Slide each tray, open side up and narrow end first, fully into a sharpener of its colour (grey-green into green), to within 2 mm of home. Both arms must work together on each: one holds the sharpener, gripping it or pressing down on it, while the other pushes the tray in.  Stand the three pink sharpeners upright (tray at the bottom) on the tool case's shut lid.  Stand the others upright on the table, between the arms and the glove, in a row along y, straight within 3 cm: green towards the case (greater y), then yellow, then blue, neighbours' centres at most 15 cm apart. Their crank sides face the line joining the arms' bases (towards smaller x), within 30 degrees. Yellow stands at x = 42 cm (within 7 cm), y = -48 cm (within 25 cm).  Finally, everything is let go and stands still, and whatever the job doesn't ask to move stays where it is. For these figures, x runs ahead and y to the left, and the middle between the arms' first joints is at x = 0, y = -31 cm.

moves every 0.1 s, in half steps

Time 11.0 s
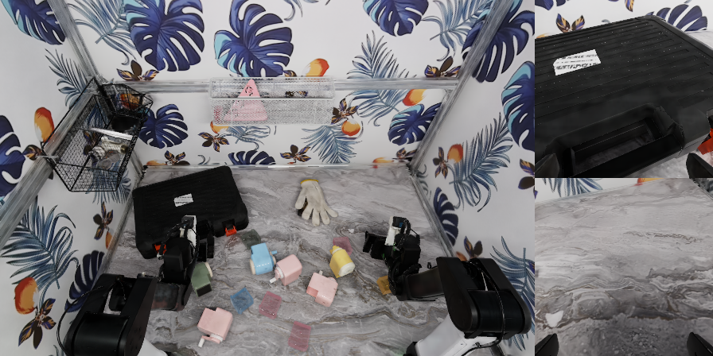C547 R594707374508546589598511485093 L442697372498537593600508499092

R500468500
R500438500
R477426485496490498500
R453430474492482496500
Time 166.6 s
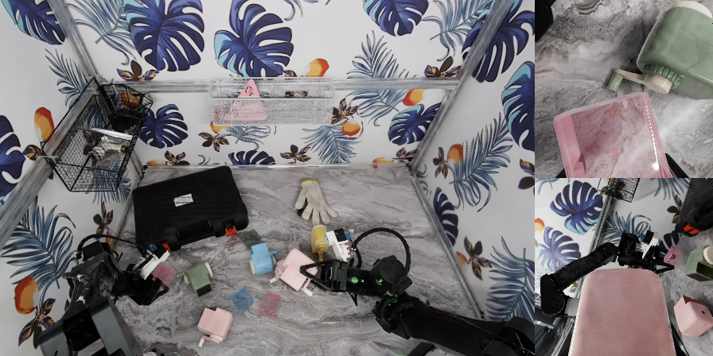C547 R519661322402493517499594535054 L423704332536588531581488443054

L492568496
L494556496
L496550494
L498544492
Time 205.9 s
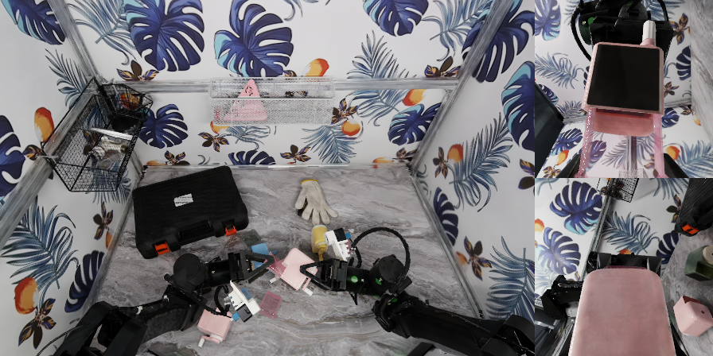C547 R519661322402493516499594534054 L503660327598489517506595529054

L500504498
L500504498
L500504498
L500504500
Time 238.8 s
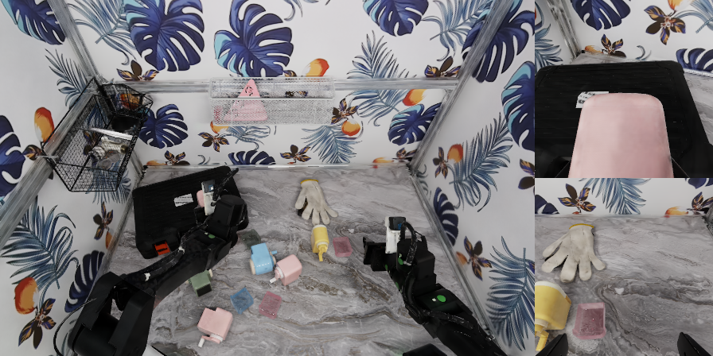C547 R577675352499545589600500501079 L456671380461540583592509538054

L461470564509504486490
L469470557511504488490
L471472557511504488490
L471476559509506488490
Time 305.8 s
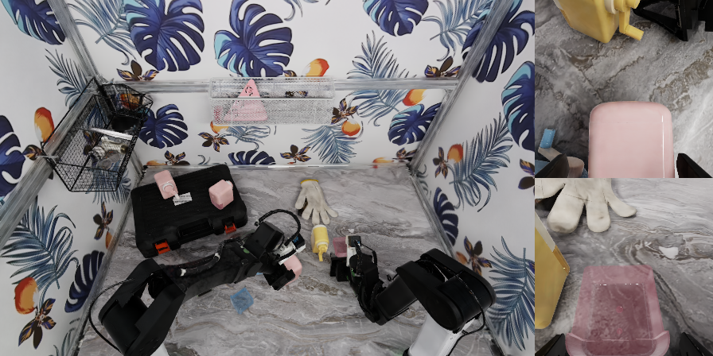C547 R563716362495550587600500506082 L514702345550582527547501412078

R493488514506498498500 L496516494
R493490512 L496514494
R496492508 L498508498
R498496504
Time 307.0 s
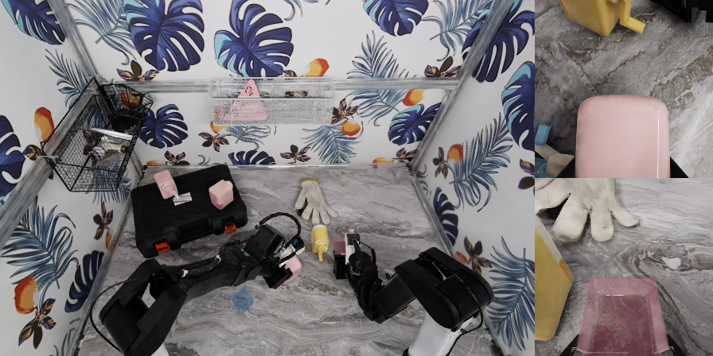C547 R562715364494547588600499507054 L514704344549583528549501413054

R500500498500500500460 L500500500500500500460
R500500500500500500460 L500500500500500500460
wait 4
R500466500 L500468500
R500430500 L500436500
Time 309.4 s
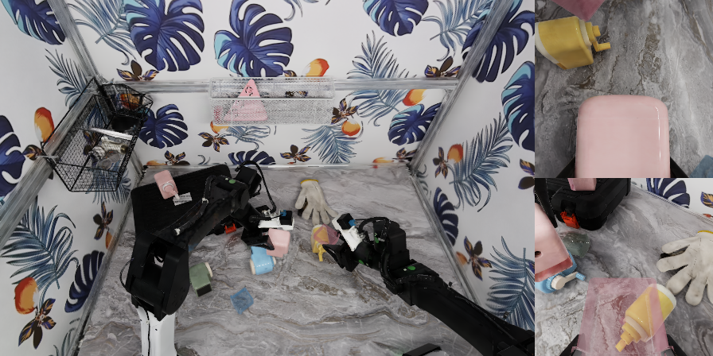C547 R544683354438550560569499572054 L505683355555583489479500402054

R446516453496438502490 L501476474492512492490
R448516453498440502490 L505474482494508490490
R456514456498444504490 L507474486494506490490
R464510462498452504490 L506478490496504490490
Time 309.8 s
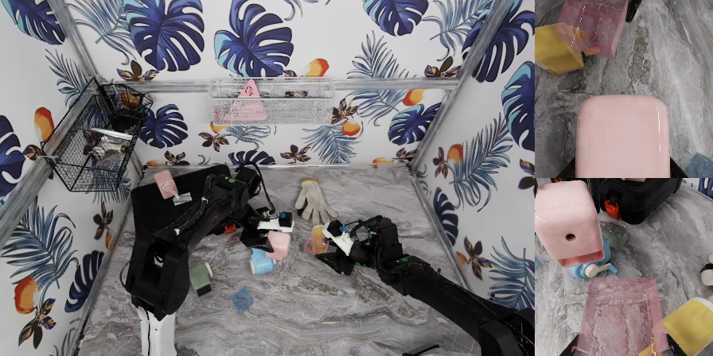C547 R538687349425551542548499588054 L506681353557581485476499403054

R470508466498460504490 L504484494498502494490
R475506469498468504490 L500490498
R479506471498472504490 L498492500
R481506471496474504490 L498494504
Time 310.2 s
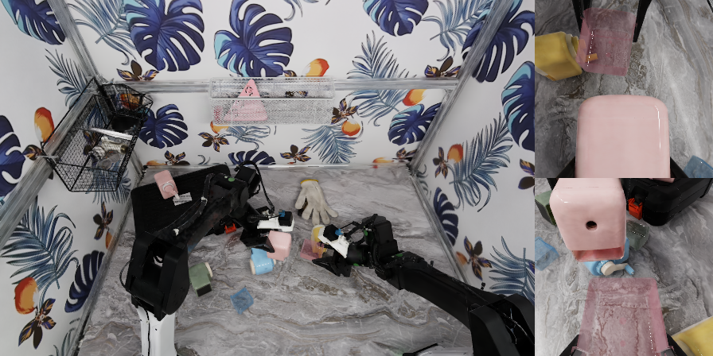C547 R535689347420551532536498593054 L506680352558580483475498403054

R481506475496476504490
R481506475494476504490
R485502475494480504490
R489498477494486504490
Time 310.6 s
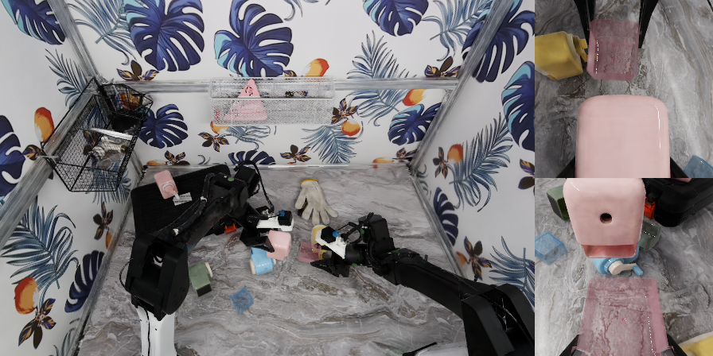C547 R534691347418551526529498596054 L506680353558580484475498403054

R491496478494490504490
R493496480494492504490
R493496480494492504490
R493496480492492504490
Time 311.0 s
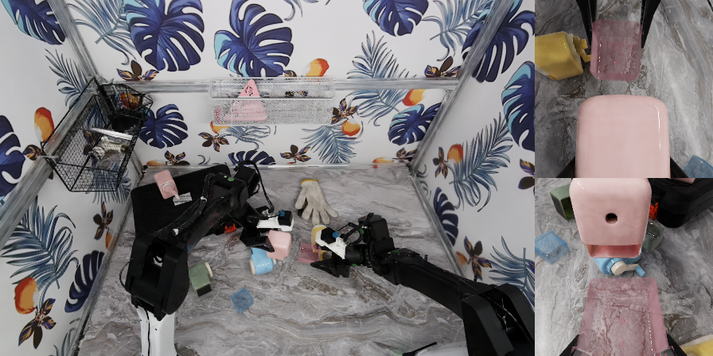C547 R533691346417551525528498596054 L506680353558580484475498403054

R493496484494492504490
R495494488496494502490
R496494494
R498498498
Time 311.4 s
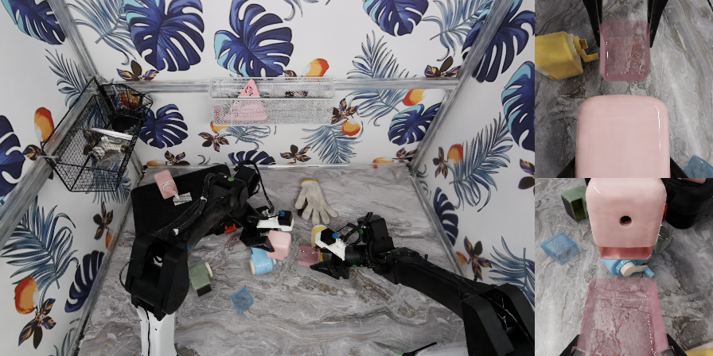C547 R533690344416550521525501597054 L506680353558580484475498403054

hold
hold
hold
R486504509502494506490
R475510515502486510490
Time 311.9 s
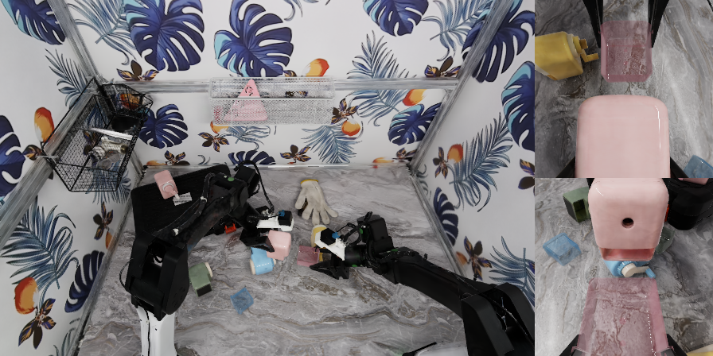C547 R532690344415550519523502597054 L506680353558580484475498403054

R469516519501482514490
R477512515502486510490
R477502511504492508490
R476494509506494506490
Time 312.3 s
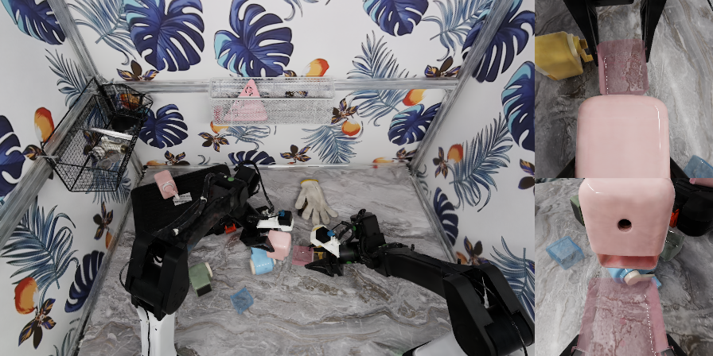C547 R528692346412546513517503599054 L506680353558580484475498403054

R475498511506496504490
R480504509
R488502509
R492498510
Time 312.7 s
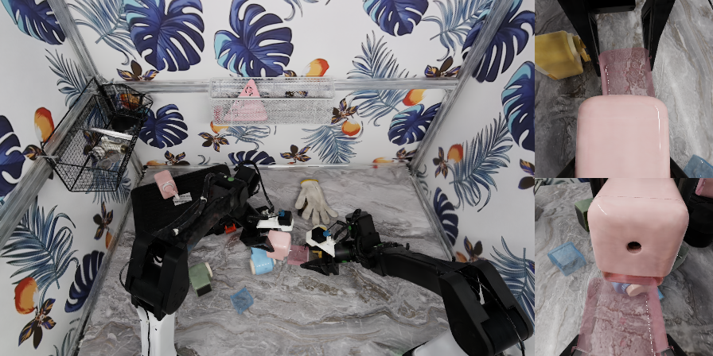C547 R525692346411545512514501599054 L506680353558580484475499403054

R495496512
R496494510
R498500508
R500504504
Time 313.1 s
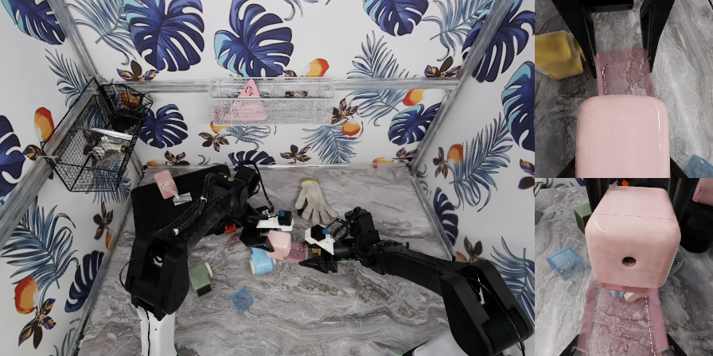C547 R524690347411544512514500599054 L506680353558580484475499403054

R502506504496504498490
R502506504496504498490
R502506504496504498490
R502506504496504498490
R502506504
R502506504
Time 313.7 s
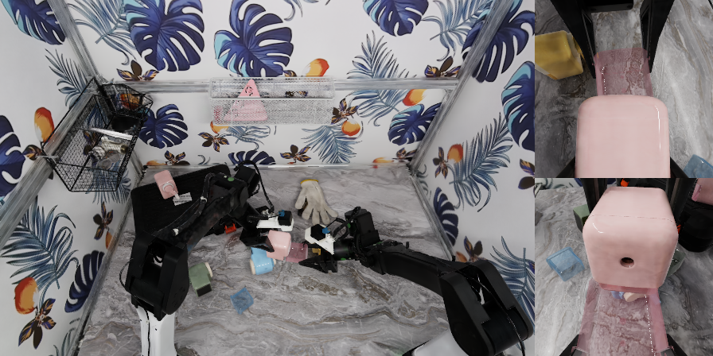C547 R524690347411544512514501599054 L506680353558580484475499403054

R502506504
R502506502
R500506500
R500504500
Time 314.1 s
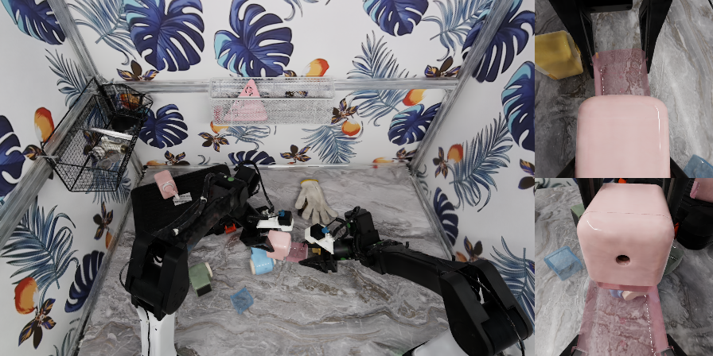C547 R524690348412545513515502599054 L506680353558580484475499403054

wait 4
R498496500
R498490502
R498486502
R498482502
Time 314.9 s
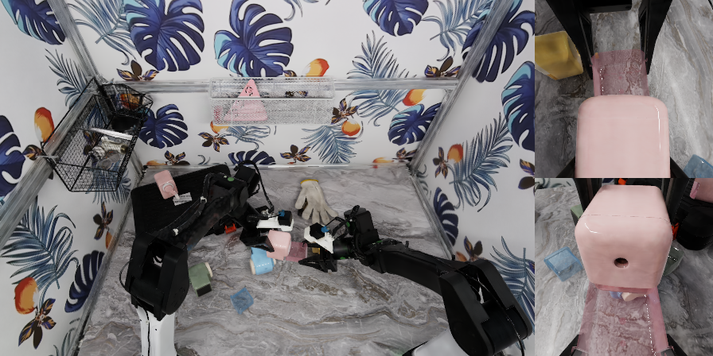C547 R524690348412545513515502599054 L506680353558580484475499403054

R498484500
R500484498
R500484500
R500484500
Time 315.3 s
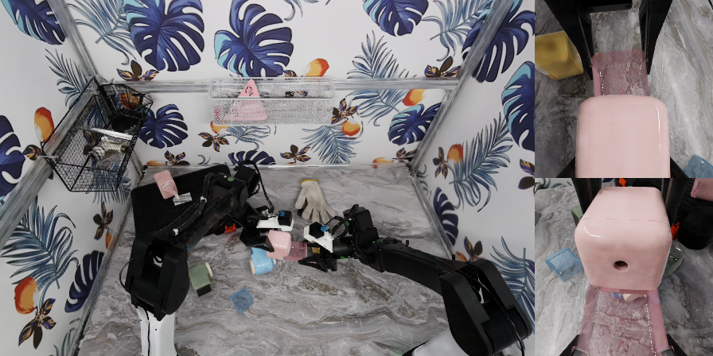C547 R524690348412546512515503599054 L506680353558580484475499403054

R498484502
R496484502
R494484504
R492484506
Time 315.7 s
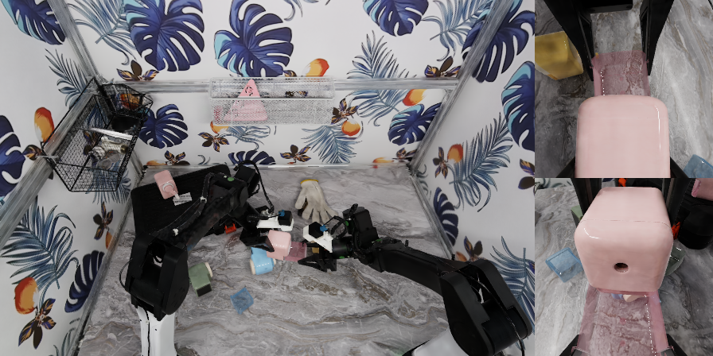C547 R523690348412546512515504599054 L506680353558580484475499403054

R492484508
R491486512
R491486514
R489488514
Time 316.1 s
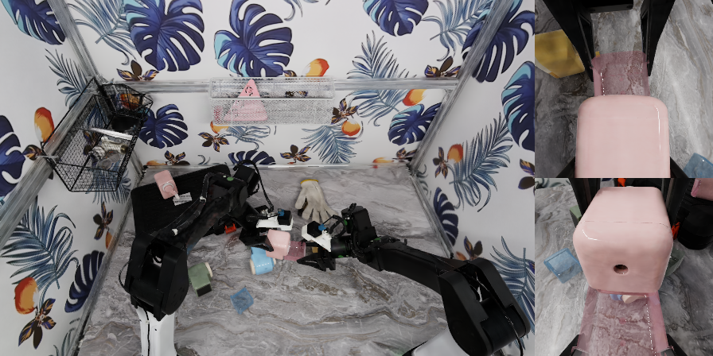C547 R523690348412547512515504599054 L505680353558580485476499403054

R487488511 L504502496
R488490509 L504500496
R488488507 L504500496
R490488508506500504490 L504500496
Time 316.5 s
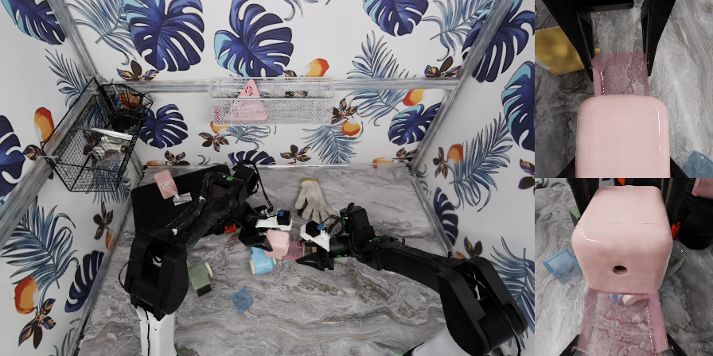C547 R522690348412547512515504599054 L504680353557581485476499403054

R492486510506500504490 L504500496
R492486508506500504490 L504500496
R494486510506500504490 L506500496
R494486508506500504490 L504500496
R494486508506498504490 L504500496
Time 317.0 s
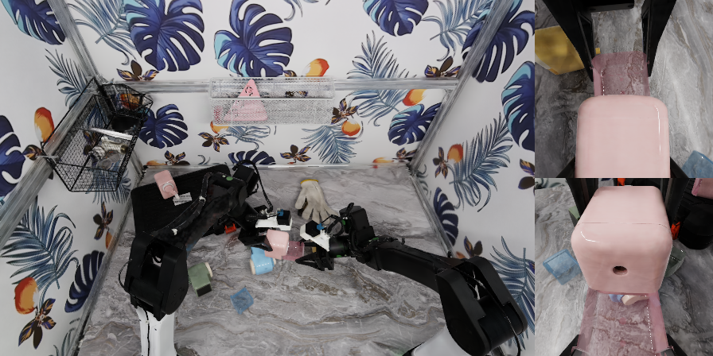C547 R522690349412547512516505599054 L504680353557581485476499403054

R494486508506498504490 L504500496
R494486508506498504490 L506500496
R494488506506498504490 L506500494
R496488504506498502490 L506500494
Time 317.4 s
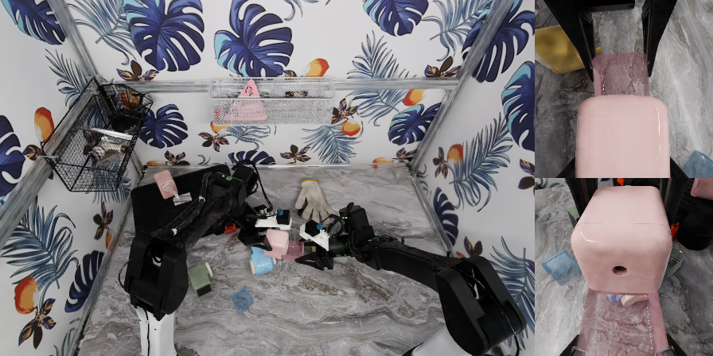C547 R522690349412547512516504599054 L504680354557581485477499403054

R496488504506498502490 L506500494
R496488504506498502490 L506500494
R496488504506498502490 L506500494
R496488504 L506500494
R496488504 L504500494
R496490504 L504500494
R496490502 L504500494
R496490502 L504502494
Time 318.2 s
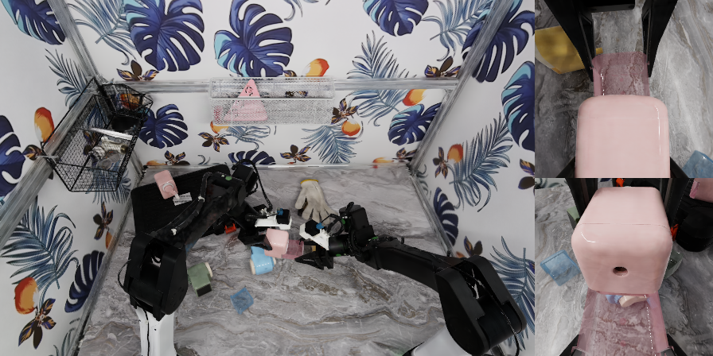C547 R522690349412547512516503599054 L504680354557581486477499403054

R496492502 L504502492
R496492502 L504502492
R496492502 L504502492
R498494500 L504502494
R506504498 L492512502500498506490
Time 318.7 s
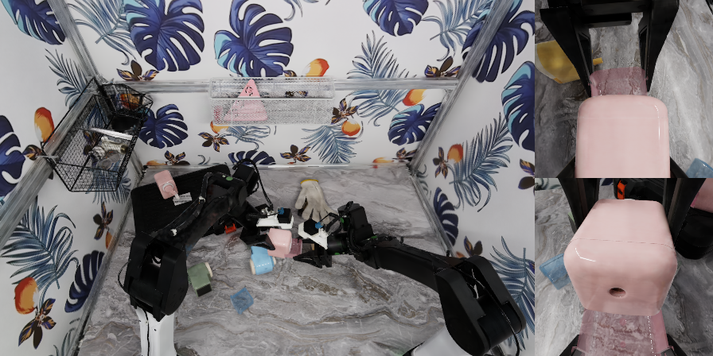C547 R520688350412545512514500599054 L506678353561578485476500403054

R506504498 L490512500500498506490
R506506496 L490512500500498506490
R506504496 L492512500500500506490
R506504496 L492512500498500506490
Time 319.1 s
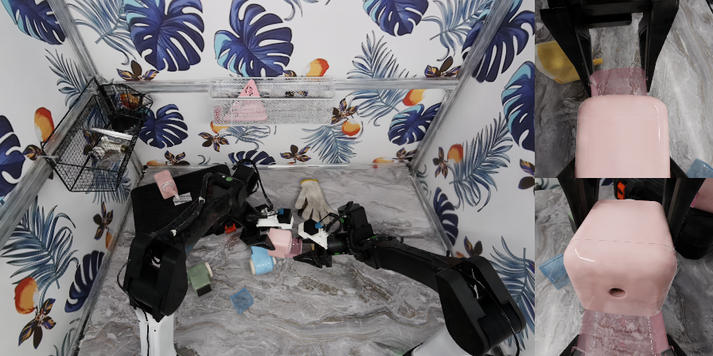C547 R520688350412545512514500599054 L506678353561578485476500403054

R506504496 L492510500498500506490
R506500494496506498490 L492510500498500506490
R506494490496508494490 L492510500500500506490
R502496490496512492490 L492510500500500506490
R498498494498516490490 L492510502500500506490
R494500496499518488490 L492510504500498506490
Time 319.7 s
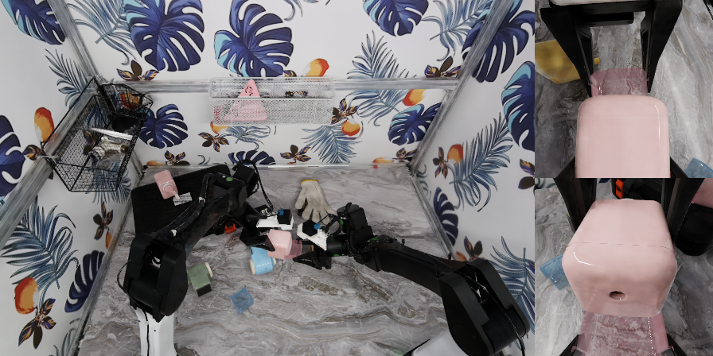C547 R520688349413548514517502598054 L506678352560578484475499403054

R494500500500516490490 L494508506
R498500502502512492490 L496508508
R504498504504508494490 L498506508
R506498504504508496490 L500504508
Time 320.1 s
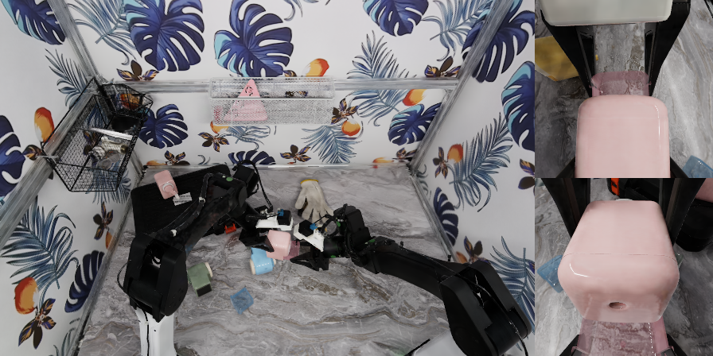C547 R518688348415550516520503598054 L505679352559579484475499403054

R506498504506506496490 L500504508
R506498502506506496490 L500504508
R506498502504506496490 L498504506
R504498500 L498504506
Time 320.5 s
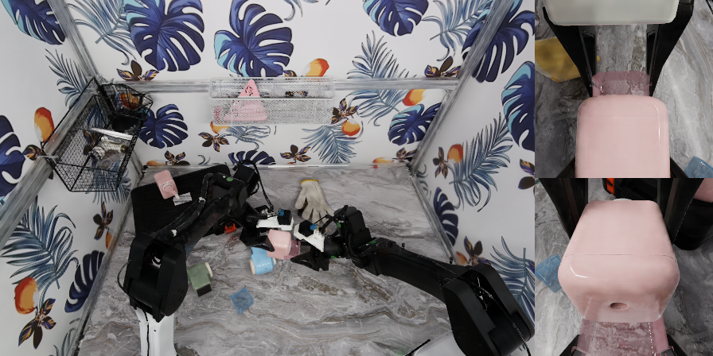C547 R519688349416551519523501597054 L506679353559579485475500403054

L496504504
L496504504
L496504502
L496504502
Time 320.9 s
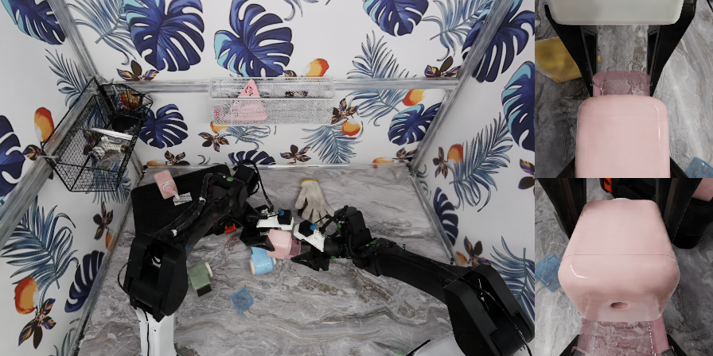C547 R519688349417551520524501597054 L506679353560579485476500403054

L496504502
L496504502
L496502502
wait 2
R500500500500498500514
R500502500500498500507
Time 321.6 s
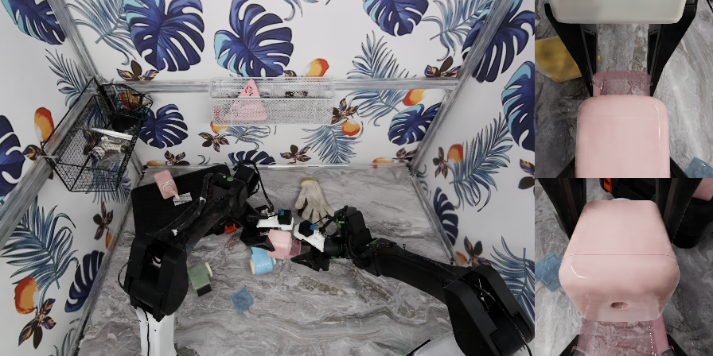C547 R519688349417551521524501597054 L506679353560579485476499403054

R498502500500498500527
R502518498494500496519 L508486498500502494490
R506534496488500491512 L512474497505502488490
R508540494486502489500 L514474499505502488490
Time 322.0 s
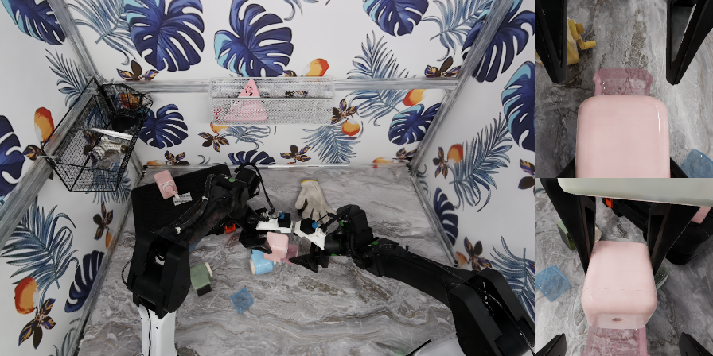C547 R518683350414546522523496597081 L504683353554582483476496403054

R508540494486502489500 L512474499505502488490
R508540494486502489500 L512474499505502488490
R529538489488502497500 L508476498504502490490
R547532484492504508500 L506480500504502492490
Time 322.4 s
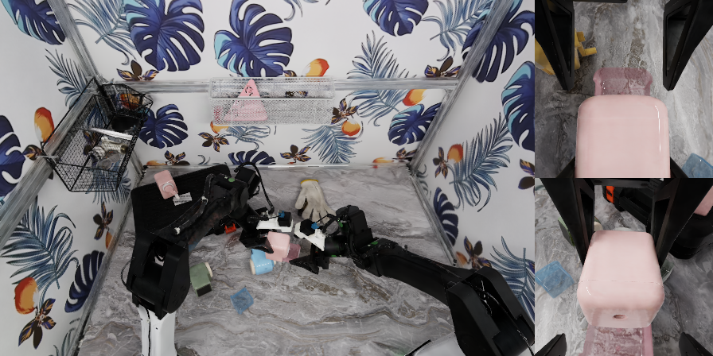C547 R520686349415547521523499597082 L505681353557580483476497403054

R559524477495504514500 L504486500
R559508473501502520500 L502492500
R533484480507498518490
R513478487509496514490
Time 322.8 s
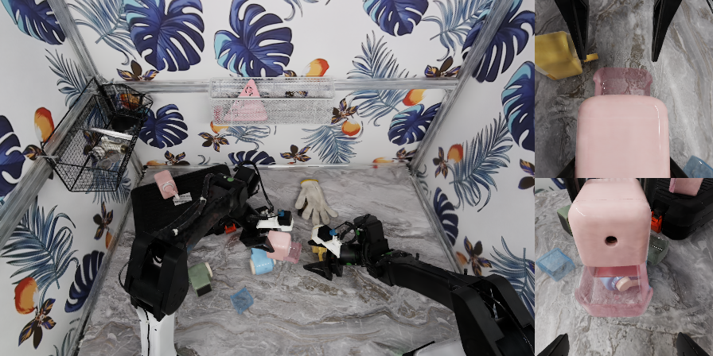C547 R529689347413543523527503596075 L506680352559579484475498403054

R496482490508494508460
R494492490504496506460
R486498491502496504465
R478500495502498502484
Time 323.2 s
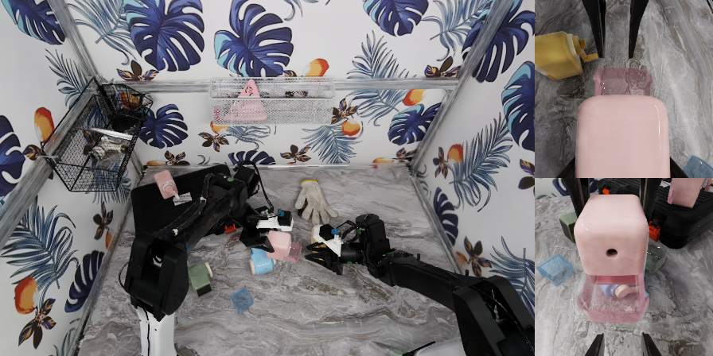C547 R528688347411540523526501597024 L506680352559579484475498403054

R462506498500498502493
R452514506
R451516514
R455510522
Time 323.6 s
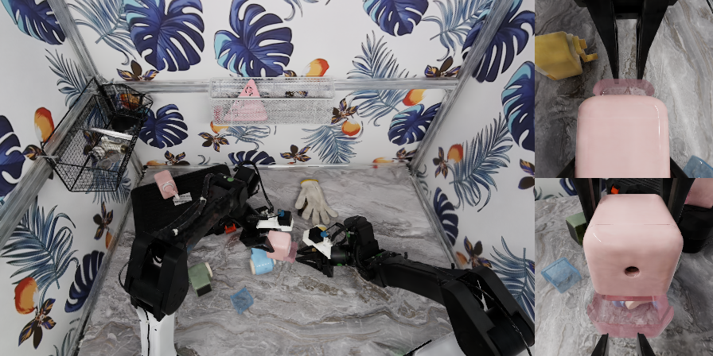C547 R521690346411541520523503597021 L506680352559579484475498403054

R463500522504506502500
R469498521504506502500
R477498517502506500500
R481498515
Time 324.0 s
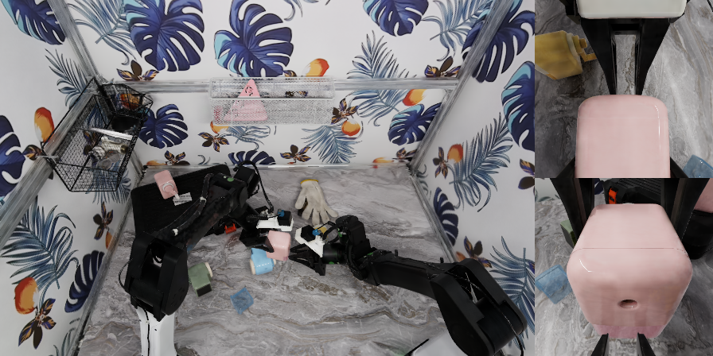C547 R517691348411541521524503597021 L505680353558580484475498403054

R487498513
R488498509
R508496502
R528492497
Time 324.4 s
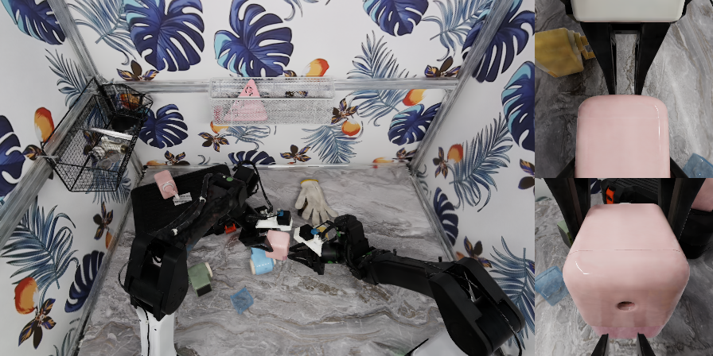C547 R516691348411541521525503597021 L505680353558580484476498403054

R548488492
R561486483
R557490475
R541498470
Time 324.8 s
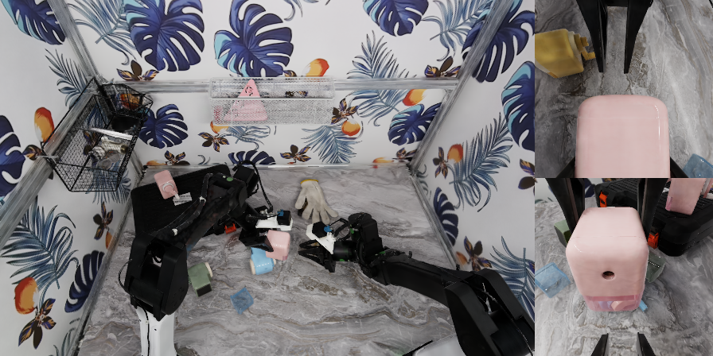C547 R524687349411539525527500596021 L505680353558580484476498403054

R534508470496494500500
R530512469496494500500
R529510473
R525506475
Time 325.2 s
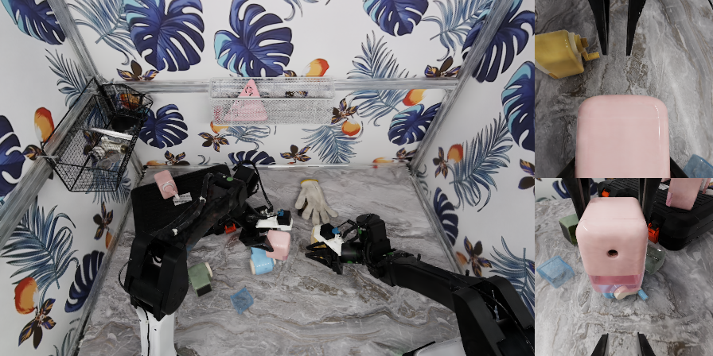C547 R529687348411539524527501596021 L505680353558580484476499403054

R521504477
R521508475
R521510475
R519510477
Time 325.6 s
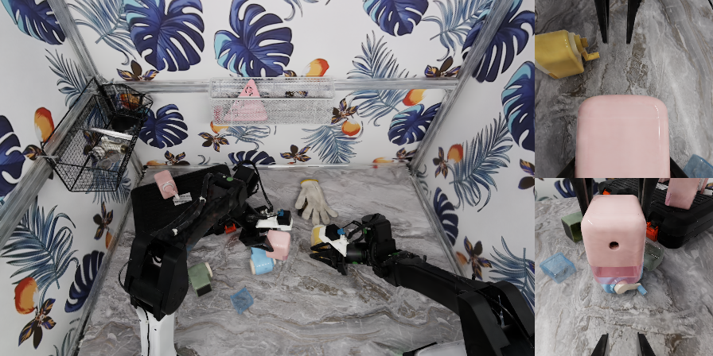C547 R532687347411539524526501597021 L505680353558580484476499403054

R511508479
R507508480
R505508482
R505508482
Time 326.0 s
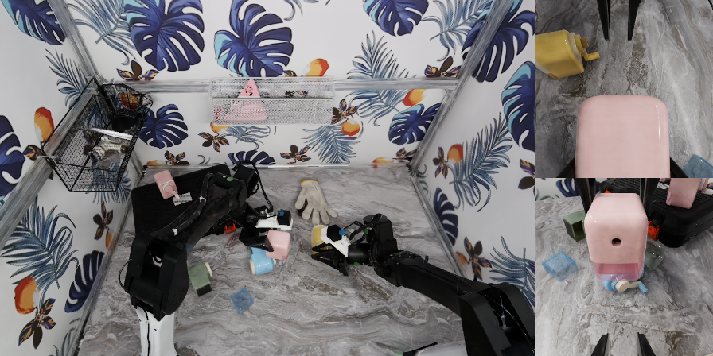C547 R532687346411539523526501597021 L505680353558580484476499403054

R505508484
R503506486
R500502492
hold
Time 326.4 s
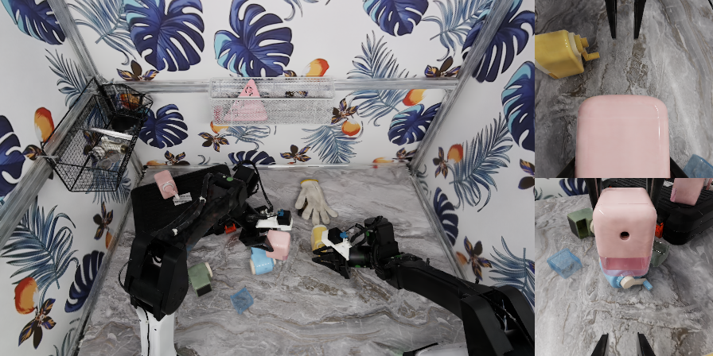C547 R533687344411540522525502597021 L505680353558580484476499403054

hold
hold
hold
R481508511494508492513 L484478509498490500490
R463512520489518483513 L467454520498480498490
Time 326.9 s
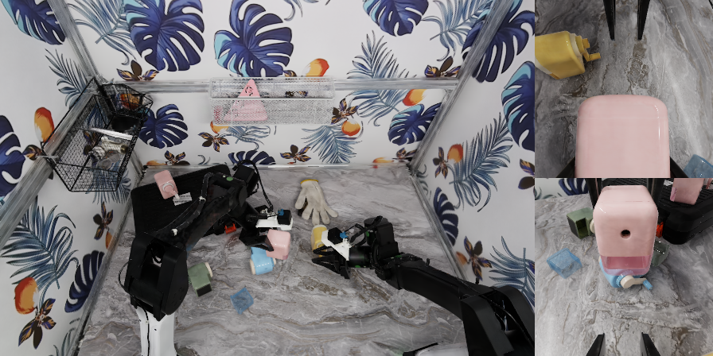C547 R532688344412541522525502597030 L505679353559579485476499403054

R459514528487522479508 L465448522498478496490
R458512540487526477517 L451440526496470496490
R466516550485532475517 L445438525492468494490
R462522550483534475509 L441438527492464494490
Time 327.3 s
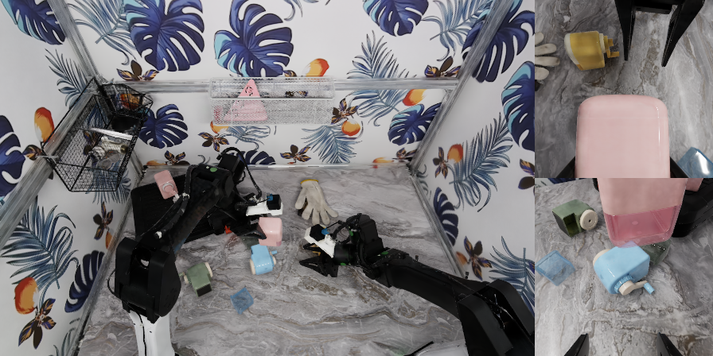C547 R525689346417549525531504595049 L499670358562578493487501401054

R460526548481536473515 L436440531492462494490
R458526550481538471515 L434442531492458494490
R464524548483536473508 L443450527492462494490
R462524548483538471511 L440456531494460494490
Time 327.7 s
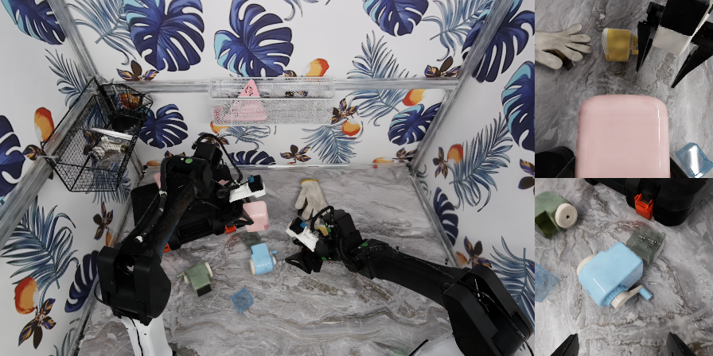C547 R517691350427561530542507590064 L489661363565576504507500400054

R460528548481540469511 L436458535494458494490
R466524542483536473506 L444468531496462496490
R464526542483538471506 L438472537498458496490
R464530544482542467506 L434476541500454498490
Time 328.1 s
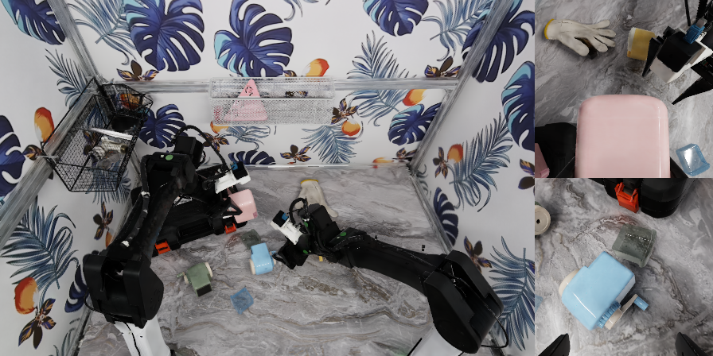C547 R509693356441573534556508582078 L480654368565574517527497404054

R468526537485534473500 L446484537500462498490
R466530534483536471500 L436496545500458502490
R466536534482538467500 L427508551500452504490
R470528533487532473500 L438514545500460506490
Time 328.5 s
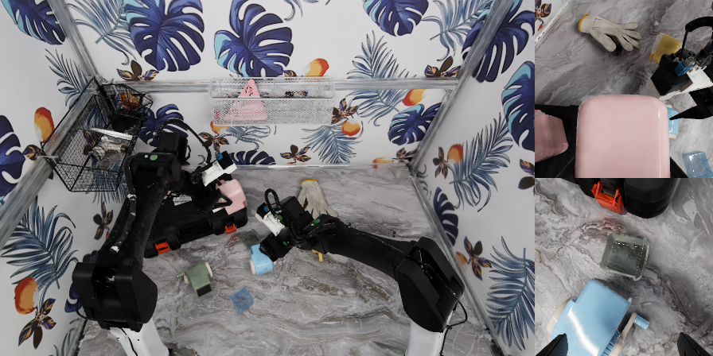C547 R500695361454582534567507574079 L471651373562573528545496411054

R467532528485534469500 L430514549500456508490
R471536527480538465500 L423510554502452508490
R452536540480542461500 L411510560500444510490
R452544534478542459500 L399510563499438512490
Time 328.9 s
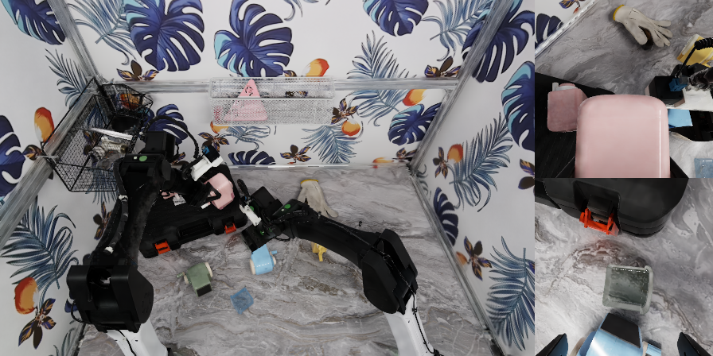C547 R491696367466588533576504565079 L463652378556574538560496420054

R487546511480534463500 L399512563497436514490
R518542493485524469500 L399514565497436514490
R541536482489516475500 L399524567495436514490
R528522493497510484500 L396534573495438514490
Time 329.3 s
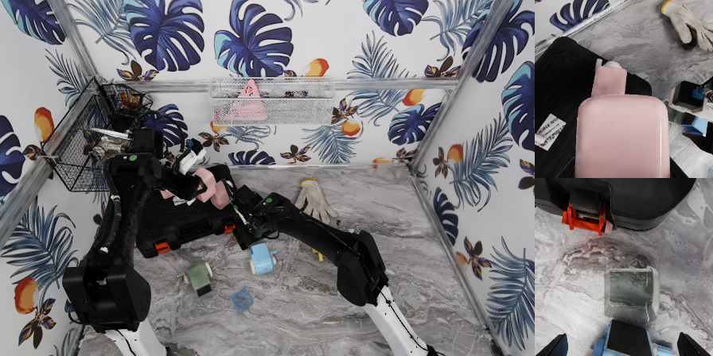C547 R488700368481594528583500556079 L450652384539578549581497441054

R514514503500508490500 L417538564495450512490
R510514504502506490500 L421558560494454510490
R506512504502506492500 L421568558492454510490
R500510506502504496500 L421570556494456510490
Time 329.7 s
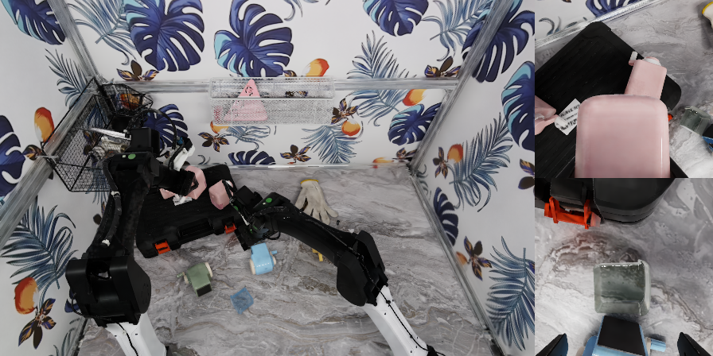C547 R490700368485595529585497553079 L442657390528580553590497457054

R496510504 L427592551492460510490
R494506500 L438602541494466510490
R494500500 L446600535496472508490
R494496500 L452582536498476508490
